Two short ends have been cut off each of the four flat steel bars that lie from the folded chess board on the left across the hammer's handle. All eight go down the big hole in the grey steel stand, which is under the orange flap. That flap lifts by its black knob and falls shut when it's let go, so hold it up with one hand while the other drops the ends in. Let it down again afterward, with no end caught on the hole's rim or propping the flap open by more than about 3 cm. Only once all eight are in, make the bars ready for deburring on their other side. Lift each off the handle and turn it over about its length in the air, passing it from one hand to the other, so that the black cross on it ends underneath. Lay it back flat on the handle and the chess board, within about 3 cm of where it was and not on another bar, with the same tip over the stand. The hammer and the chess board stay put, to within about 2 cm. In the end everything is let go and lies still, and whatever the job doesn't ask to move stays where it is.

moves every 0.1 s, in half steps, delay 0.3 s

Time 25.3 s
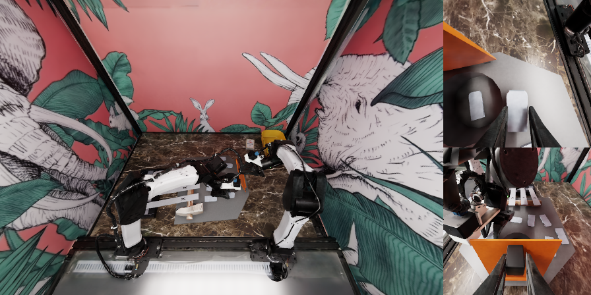C551 R524657340411545493492500600024 L509681318557580481481490402029

L503474640514440481490
L500474641515440483490
L496472639513440487490
L494470640512440488490
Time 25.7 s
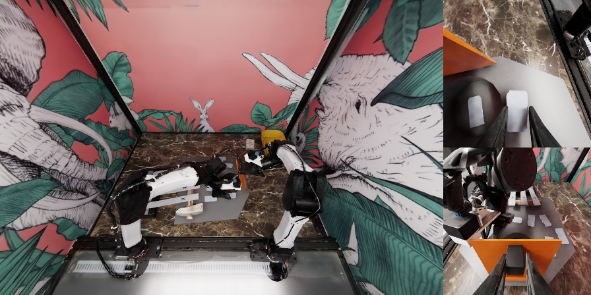C551 R524657340411545493492500600024 L510682318562576481480492402029

L492470638511438490490
L492470638511438490490
L492470638511438490490
L490470637511438490490
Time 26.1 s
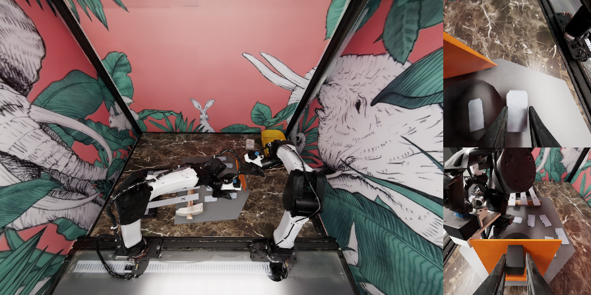C551 R524657340411545493492500600024 L511682318563575481480493402029

L490468637511438490490
L490468637510438492490
L489468636510438492490
L489468636510438492490
